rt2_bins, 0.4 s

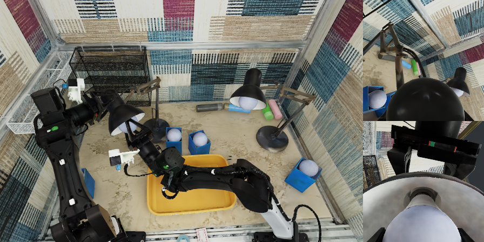R 269 248 363, 62 61 49, -35 -34 87, 65. L 333 305 412, 74 -66 -16, -22 -45 86, 58. Camera -163 71 886, 65 0 -76, 1 -100 0

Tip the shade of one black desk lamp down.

0 128 128 128 168 158 159 103 128 128 128 128 128 128 145
